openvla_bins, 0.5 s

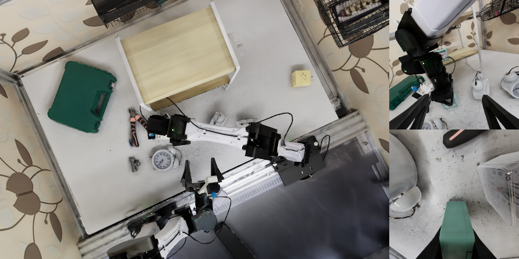R -51 10 1070, 0 5 100, -12 -99 5, 30. L 19 111 927, -8 -99 9, 95 -5 31, 86. Camera 1104, 0 -5 -100

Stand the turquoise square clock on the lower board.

146 135 85 107 106 129 0 128 128 128 128 128 128 234
